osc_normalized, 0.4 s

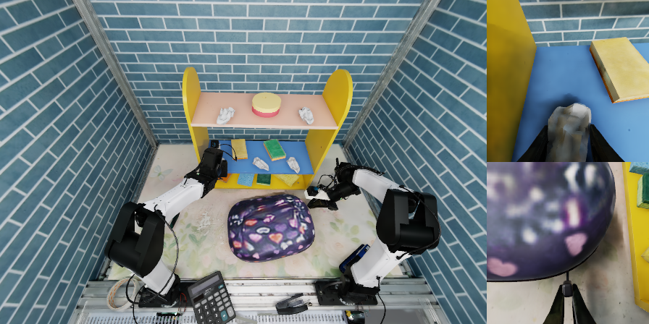R 301 -239 76, -5 62 -79, 100 6 -1, 9. L 464 162 162, 82 -5 -57, -6 -100 0, 46. Camera -57 61 798, 64 -1 -77, -1 -100 1

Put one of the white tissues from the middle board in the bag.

[0.000, 0.000, 0.000, 0.000, 0.000, 0.000, 0.89, 0.011, -0.004, 0.017, -0.008, -0.020, -0.001, 0.14]
